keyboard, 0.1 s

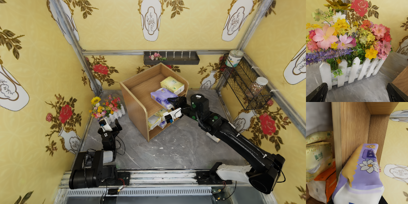R 91 547 444, -67 31 68, -22 -95 21, 38. L -304 777 449, -27 15 95, 93 -20 29, 89. Camera 902, -1 77 63, 100 1 0

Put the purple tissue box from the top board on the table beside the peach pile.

R> d1 r4 s1 x38
